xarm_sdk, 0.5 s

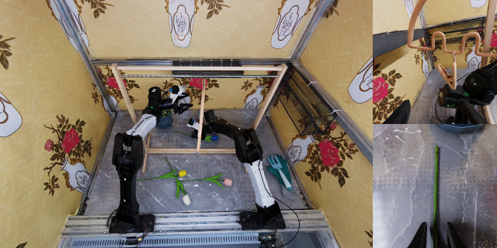R 504 -6 22, 21 66 -72, 94 -33 -2, 25. L 515 31 316, 26 -97 -2, -95 -25 -17, 66. Camera -129 62 894, 64 -2 -77, -2 -100 1
right.set_servo_cartesian([503.6, -6.0, 21.7, -178.3, -43.5, 69.7])
right.set_gripper_position(231)
left.set_servo_cartesian([515.5, 30.8, 316.4, -95.5, -80.4, -159.7])
left.set_gripper_position(612)

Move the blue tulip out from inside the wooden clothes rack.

right.set_servo_cartesian([502.2, -4.7, 5.8, -178.6, -43.9, 70.0])
right.set_gripper_position(156)
left.set_servo_cartesian([515.5, 30.8, 316.3, -95.6, -80.4, -159.6])
left.set_gripper_position(614)
